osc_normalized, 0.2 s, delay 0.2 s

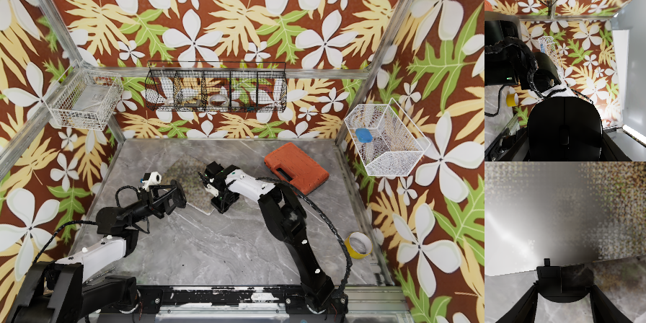R 340 12 17, 6 11 -99, 75 -66 -3, 52. L 250 138 276, 38 -90 23, -11 20 97, 57. Camera -118 -57 882, 63 -1 -78, 0 -100 1

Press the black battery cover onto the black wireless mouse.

[-0.003, -0.001, 0.012, 0.000, 0.000, 0.000, -0.03, 0.000, 0.000, 0.000, 0.000, 0.000, 0.000, 0.36]
